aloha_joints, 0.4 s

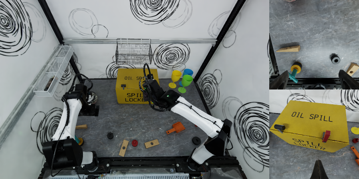R joints 46 94 94 -44 29 24, 362 -36 301, 78 13 -61, 17 -98 2, 0. L joints 7 80 75 -76 1 7, 261 336 195, 16 0 -99, 0 -100 0, 91. Camera -119 63 901, 64 -2 -77, -1 -100 1
[0.130, 1.392, 1.310, -1.329, 0.015, 0.117, 1.00, 0.803, 1.642, 1.637, -0.766, 0.511, 0.418, 0.00]

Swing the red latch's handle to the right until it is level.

[0.130, 1.392, 1.310, -1.329, 0.015, 0.117, 1.00, 0.814, 1.654, 1.646, -0.714, 0.533, 0.420, 0.00]
